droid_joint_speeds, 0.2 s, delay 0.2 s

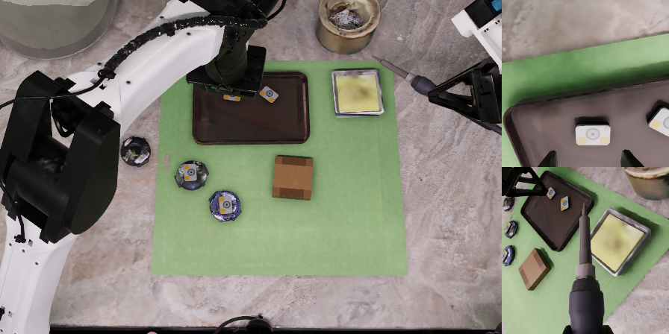R joints -11 105 72 -55 -51 -43, 350 -240 124, 18 76 -63, 60 -59 -54, 18. L joints -33 134 112 -62 -3 -25, 402 44 42, 12 -1 -99, -16 -99 -1, 44. Camera 0 5 859, 32 1 -95, 0 -100 -1

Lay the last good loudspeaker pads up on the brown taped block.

[0.00, 0.00, 0.00, 0.00, 0.00, 0.00, 1.00, -0.02, 0.01, -0.08, 0.09, 0.00, -0.02, 0.54]
